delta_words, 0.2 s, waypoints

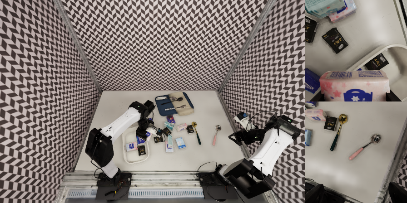R 463 652 298, -20 88 44, 92 2 38, 89. L -37 738 336, 19 97 -14, -43 -5 -90, 64. Camera 885, -1 77 63, 100 1 0

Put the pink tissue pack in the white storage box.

R left 1 near 1 tipaway 0 L left 30 down 10 near 40 tipaway 2 ccw 29 tipright 1 close 11
